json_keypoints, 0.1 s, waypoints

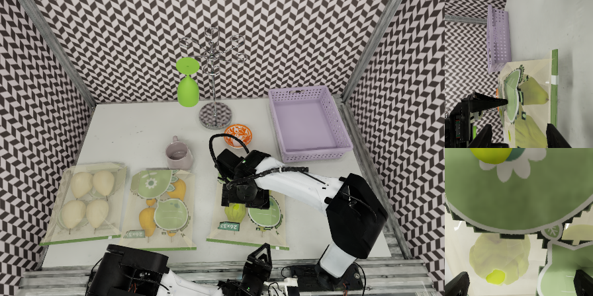R 208 -73 84, 0 3 -100, -10 -99 -3, 94. L 58 -121 92, 83 -46 -31, -32 5 -94, 51. Camera -88 -14 861, 55 0 -83, -2 -100 -2
{"right": {"points": [208.5, -76.7, 203.5, 213.8, -16.4, 85.2, 202.0, -129.9, 81.9]}, "left": {"points": [-41.6, -66.0, 129.4, 46.5, -119.7, 58.6, 69.6, -123.2, 125.8]}}

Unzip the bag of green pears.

{"right": {"points": [204.3, -82.2, 179.0, 203.7, -30.5, 56.6, 190.0, -143.8, 62.1]}, "left": {"points": [-42.4, -71.5, 125.3, 45.5, -124.1, 53.6, 68.9, -128.2, 119.8]}}
